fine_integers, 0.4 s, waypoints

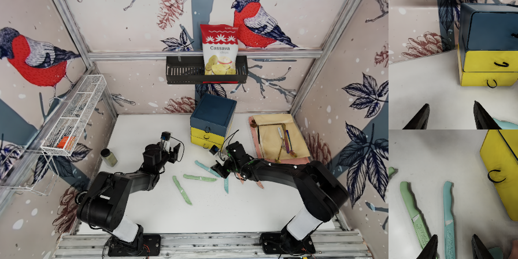R 325 -40 73, 44 53 -72, 78 -62 2, 44. L 403 163 146, 87 -40 -28, -41 -91 2, 52. Camera -125 66 884, 64 0 -77, -1 -100 0
32518,-4034,7305,-23880,-11675,-9767,4373,40313,16297,14616,22683,-4754,16974,5248

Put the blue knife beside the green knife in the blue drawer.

32299,-2833,7345,-23544,-12117,-9357,4319,40865,15184,15041,22491,-5257,16856,5236
